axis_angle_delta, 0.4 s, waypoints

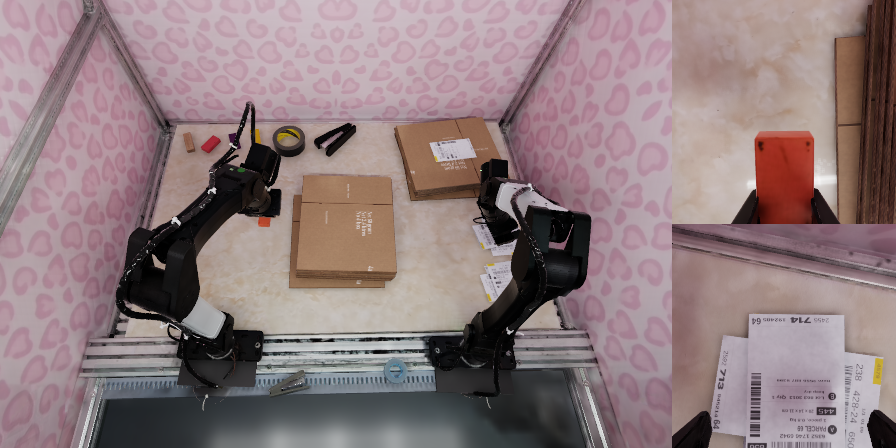R 336 -424 50, 12 -49 -86, -97 -25 1, 94. L 326 220 116, 32 1 -95, -1 -100 -1, 29. Camera -158 34 941, 48 0 -88, 3 -100 1

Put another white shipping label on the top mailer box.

right position: -0.4 -0.3 -4.1; rotation: 0.89 -0.10 -0.45 1.1; gripper: 9.4
left position: 0.0 0.0 0.0; rotation: 0.23 -0.32 0.92 0.1; gripper: 1.2
